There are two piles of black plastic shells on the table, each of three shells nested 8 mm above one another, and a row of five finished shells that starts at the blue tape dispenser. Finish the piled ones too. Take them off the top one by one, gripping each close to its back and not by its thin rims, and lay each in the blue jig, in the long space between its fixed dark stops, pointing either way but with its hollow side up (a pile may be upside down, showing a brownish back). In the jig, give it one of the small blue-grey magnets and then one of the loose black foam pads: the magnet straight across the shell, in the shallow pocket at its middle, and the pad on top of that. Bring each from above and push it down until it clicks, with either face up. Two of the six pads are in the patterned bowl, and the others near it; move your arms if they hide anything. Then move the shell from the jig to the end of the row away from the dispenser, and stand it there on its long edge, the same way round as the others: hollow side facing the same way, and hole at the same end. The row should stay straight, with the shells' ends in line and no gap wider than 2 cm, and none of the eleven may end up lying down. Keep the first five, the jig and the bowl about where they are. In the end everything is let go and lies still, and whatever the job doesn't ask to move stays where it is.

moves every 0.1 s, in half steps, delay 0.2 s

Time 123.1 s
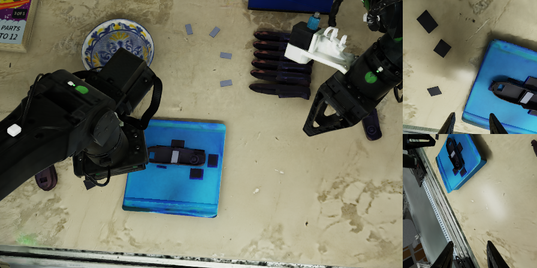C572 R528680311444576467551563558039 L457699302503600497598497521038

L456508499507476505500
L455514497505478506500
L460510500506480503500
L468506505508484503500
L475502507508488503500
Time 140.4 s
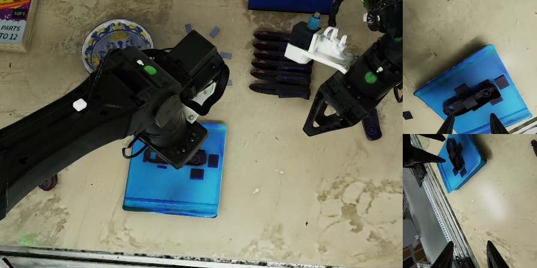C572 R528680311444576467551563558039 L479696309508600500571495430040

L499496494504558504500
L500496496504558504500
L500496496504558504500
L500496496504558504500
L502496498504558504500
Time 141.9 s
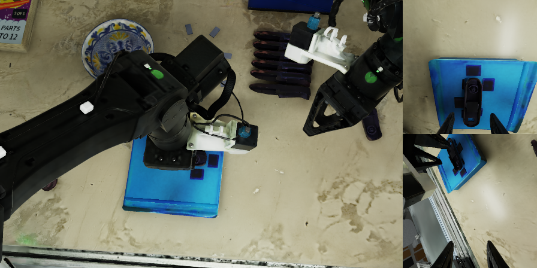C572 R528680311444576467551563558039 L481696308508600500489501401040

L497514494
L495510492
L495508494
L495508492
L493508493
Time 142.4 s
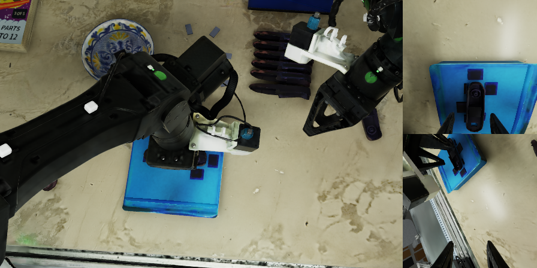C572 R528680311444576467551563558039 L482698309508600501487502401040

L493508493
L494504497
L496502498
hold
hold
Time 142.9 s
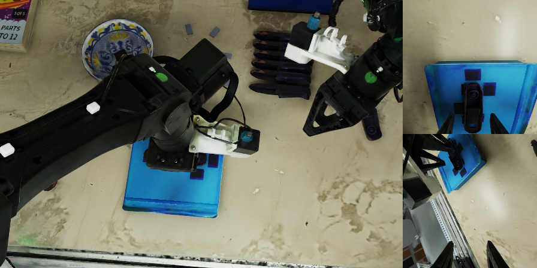C572 R528680311444576467551563558039 L482699308507600500486501401040

hold
L498510498
L500518498
L502522498
L506520501
L509518505
L509516507
L507512507
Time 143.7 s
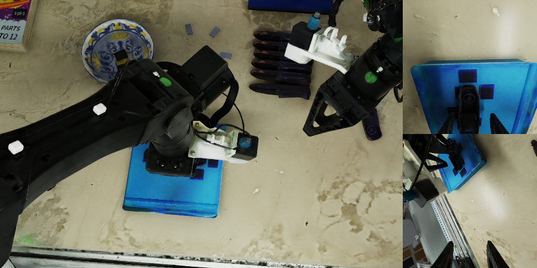C572 R528680311444576467551563558039 L481702306505600498486499401040

L507512507
L507514507
L507512505
L507508505
L507502507
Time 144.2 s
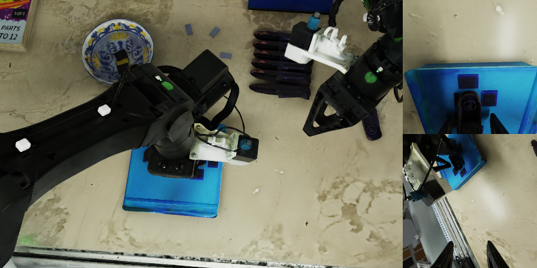C572 R528680311444576467551563558039 L481705307505600498486499401040

L507500507
L505500506
L505500506
L504500504
hold
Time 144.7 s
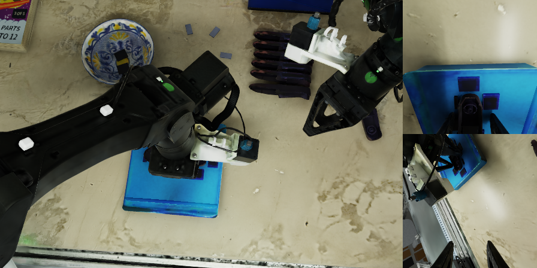C572 R528680311444576467551563558039 L481705307506600499486500401040

hold
hold
hold
hold
L500500500500498500460
L500498500500498500460
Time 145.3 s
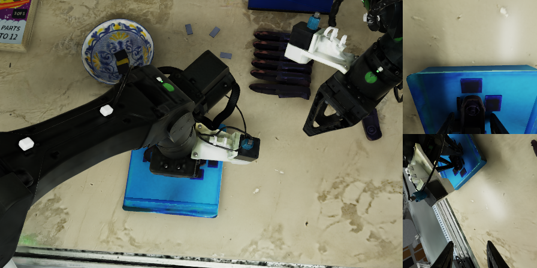C572 R528680311444576467551563558039 L482705307507600500486501401040

L500498500500498500475
L500500500500500500475
L500498500500500500475
L502476504502500498490
L505454508504500496490
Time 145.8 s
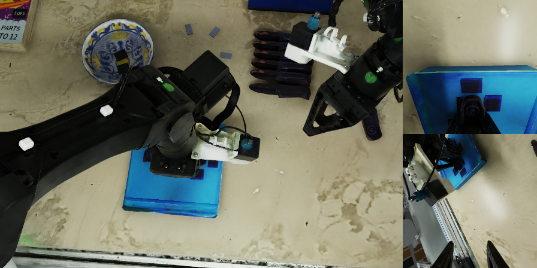C572 R528680311444576467551563558039 L482705307507600500486501401026

L503438508
L503426510506500495490
L501428508506500495490
L498434504506500495490
L504454500510504495490
L514468497516510494490
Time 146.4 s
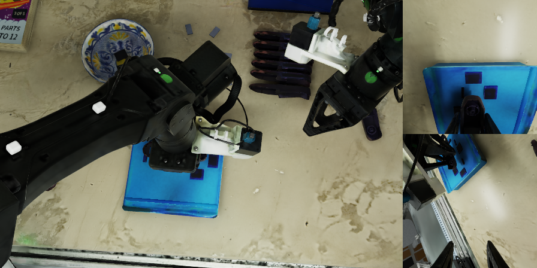C572 R528680311444576467551563558039 L482699308507600500486501401026

L528474495525520491490
L537482492533526489490
L542482496541530486490
L549480503545532485490
L553474511549532483490
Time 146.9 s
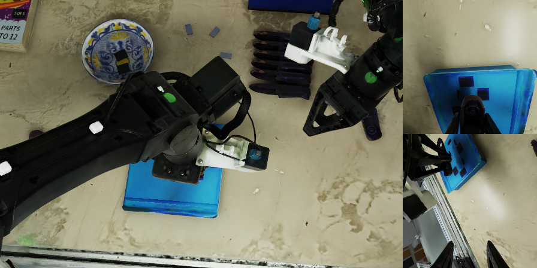C572 R528680311444576467551563558039 L485698304508599508477510403027

L558468516550532481490
L558464516550532479490
L560460516550532479490
L562456516550532477490
L564456516550532477490
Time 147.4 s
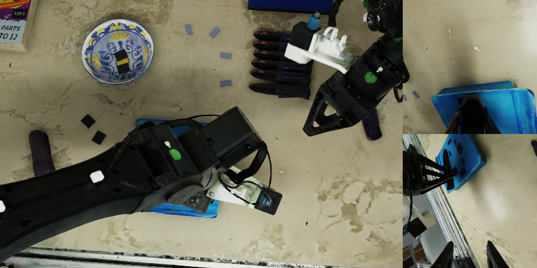C572 R528680311444576467551563558039 L493698301518594529457534416027

L564454516552532477490
L566452515552532477490
R476500500 L568448513552532475490
R454500499 L570444513551532473490
R432500501 L566442513548530473490
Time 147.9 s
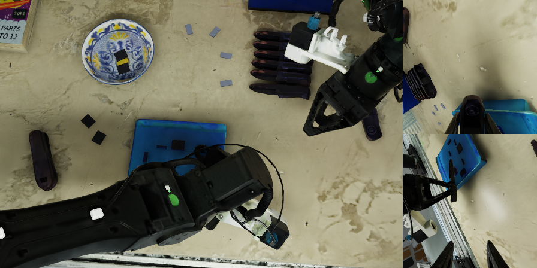C572 R528680311444576467552563558039 L501698299530585544445553436027

R422498506 L560440514544526475490
R427498513 L554440517538520476490
R437498516500506504500 L546442515532516479490
R457498514498506504500 L536450514524510481490
R467506509498504504500 L525456511518506484490
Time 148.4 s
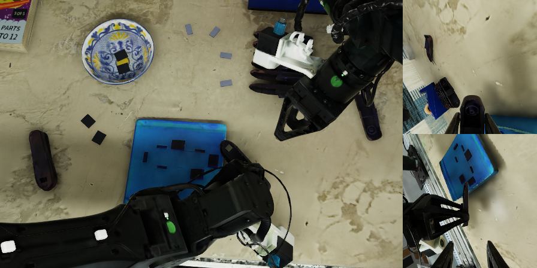C572 R516680310446577466551562559039 L509696298546571554440569460027

R472510505500504504500 L519462510513504487490
R472514501 L515466511511502489490
R476516496 L515466509509500489490
R479518494 L513466509509500489490
R479516496 L513470507507500489490
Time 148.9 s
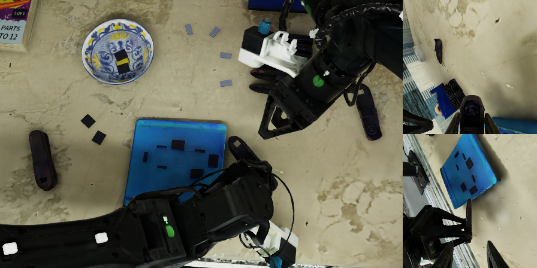C572 R513681311446577467552562559039 L511694299549568556440572465027

R479516494 L511474505505500491490
R479512496 L506482503503500494490
R484508498 L502492502
R486504499
R488502499
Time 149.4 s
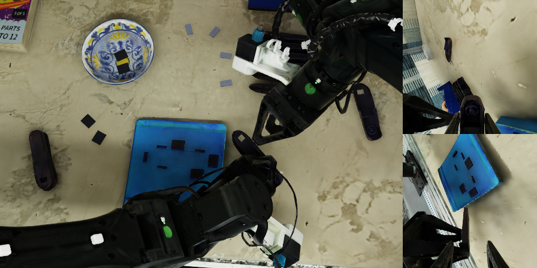C572 R511684310446577467553562558039 L512690300552563558444576467027

R490502497
R489502495
R489502495
R492502497
R496500498
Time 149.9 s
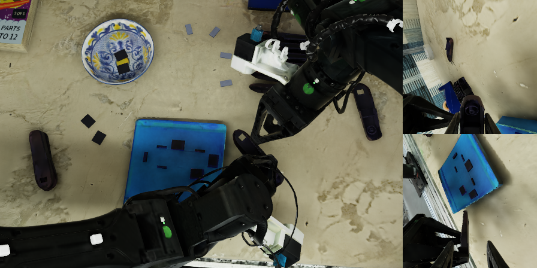C572 R510685310445577468552562558039 L512690300552563558444576468027

hold
hold
hold
hold
R494508497
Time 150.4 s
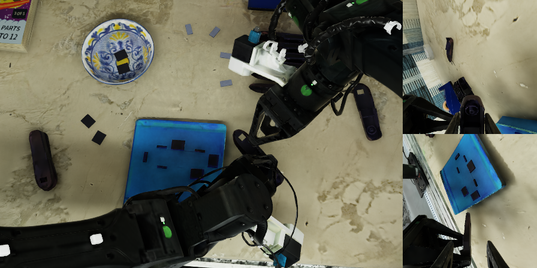C572 R509685309444576467552563558039 L512690300552563558444576468027

R489514495
R487518493
R490512497
R490510499
R490510501
R488514497
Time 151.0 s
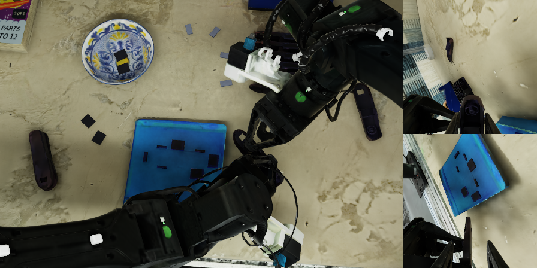C572 R508687308444576467552563558039 L512690300552563558444576468027

R492512499
R492510499
R492510501
R494508501
R496506500
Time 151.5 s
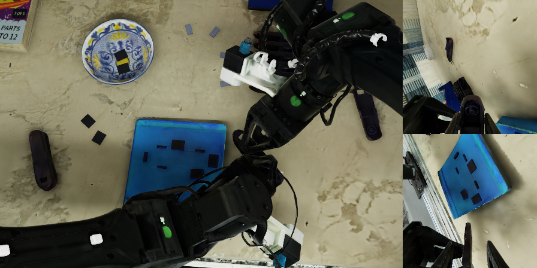C572 R506689307444576467552563558039 L512690300552563558444576468027

R498504502500500500461
R498504500500500500461
R500504500500500500484
R500504502500500500494
R500504502500500500494
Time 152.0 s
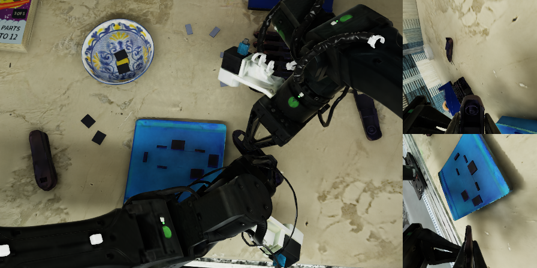C572 R505689307444576467552563558007 L512690300552563558444576468027

R502504502500500500494
R502504502
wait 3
L502498500500500500523
L502498500500500498523
L502498502500500498520
hold
hold
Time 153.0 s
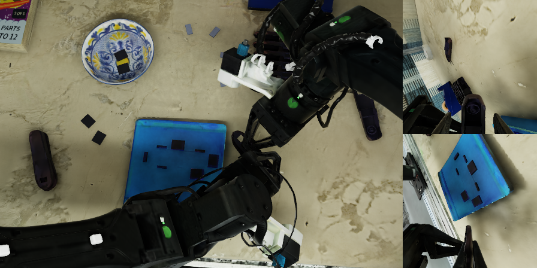C572 R505690307443576467551564558007 L512690300551563558443576467048

hold
R505500506 L495488490
R509504511 L486480483
R511508513 L477474476
R514512515 L471478471
R510508515506494495494 L455496489495490507480
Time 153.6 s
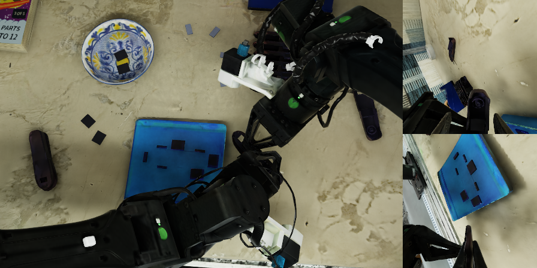C572 R506691308443576467551564558007 L512686298554561558446578468048

R506504518509488491494 L441510508489480507480
R507502525516482484494 L420520524482470506489
R509500533522476482494 L407522534478462504500
R513500525518478482494 L418520528482466504500
R514502521520476480494 L420520526480466502500
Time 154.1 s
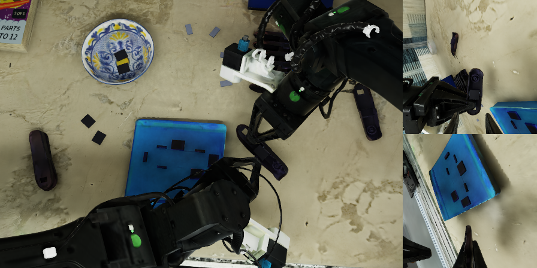C572 R507692312448579468550559563007 L504683298551563559450577461029

R516504520520474478494 L416524525476464502500
R514502519518478480494 L424522522478470504500
R514502523520476478494 L422520520478468502500
R519504524522474476494 L419522518474466501500
R514502521516478480494 L433524513478472502500
